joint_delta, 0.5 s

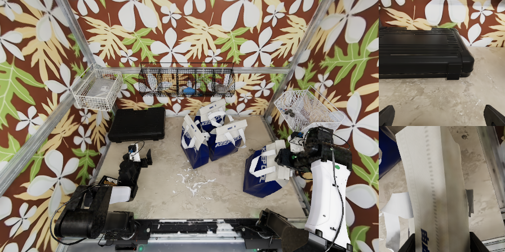R joints -28 63 77 -81 -10 -8, 212 -376 253, 41 -2 -91, -28 -95 -11, 53. L joints -3 79 9 59 -4 -2, 349 294 125, 98 0 -20, 1 -100 3, 94. Camera -97 26 839, 66 0 -75, -1 -100 -1

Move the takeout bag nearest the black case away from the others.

R470522507511504523497
